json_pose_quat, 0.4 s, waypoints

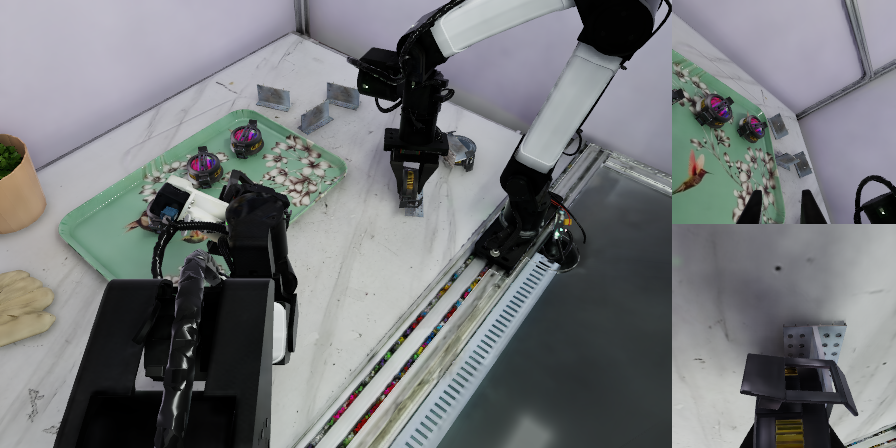R 178 -229 45, -14 21 -97, -83 -56 -1, 28. L 286 47 180, 87 -48 -8, -22 -54 81, 17. Camera -127 331 648, 43 -51 -75, -76 -65 1
{"right": {"position": [0.178, -0.229, 0.045], "rotation": [0.063, -0.876, 0.465, 0.111], "gripper": 0.028}, "left": {"position": [0.286, 0.047, 0.180], "rotation": [0.452, 0.718, 0.163, 0.504], "gripper": 0.017}}

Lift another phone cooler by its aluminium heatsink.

{"right": {"position": [0.177, -0.230, 0.065], "rotation": [0.064, -0.876, 0.465, 0.108], "gripper": 0.000}, "left": {"position": [0.286, 0.048, 0.180], "gripper": 0.018}}
